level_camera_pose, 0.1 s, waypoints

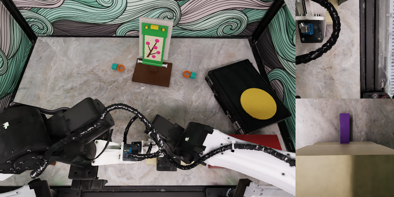R 53 642 136, -23 97 10, 1 -10 100, 82. L -100 485 81, 31 95 0, -2 1 -100, 94. Camera 708, 1 88 47, 100 -1 0
R513660284477597510501490600082 L475621270531595500498501400094

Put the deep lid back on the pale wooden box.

R515660285474596511501489599042 L475621270531595500498501400095
